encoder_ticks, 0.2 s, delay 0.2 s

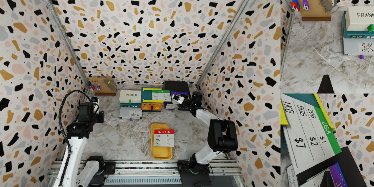R joints -5 97 55 13 -39 -62, 460 -234 166, 73 57 -38, 66 -42 63, 0. L joints 0 53 59 -51 0 0, 268 305 248, 71 0 -71, 0 -100 0, 0. Camera -100 59 905, 63 -2 -78, -1 -100 2
1992,3152,2674,2194,1603,1341,0,2044,2647,2717,1466,2047,2048,0

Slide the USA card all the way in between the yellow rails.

1984,3191,2661,2269,1583,1329,0,2044,2647,2717,1466,2047,2048,0
